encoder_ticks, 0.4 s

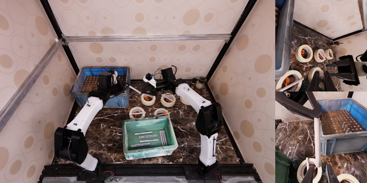R joints 24 118 106 -31 -52 -34, 430 24 234, 10 90 -42, 99 -13 -4, 19. L joints -13 89 77 -17 28 -44, 434 128 278, 65 -63 -43, -10 -63 77, 11. Camera -126 66 886, 64 0 -77, -1 -100 0
2317,3388,3249,1690,1454,1657,19,1904,3056,2920,1858,2367,1553,11

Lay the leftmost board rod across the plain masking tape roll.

2317,3375,3255,1682,1441,1651,20,1904,3061,2918,1855,2367,1553,0
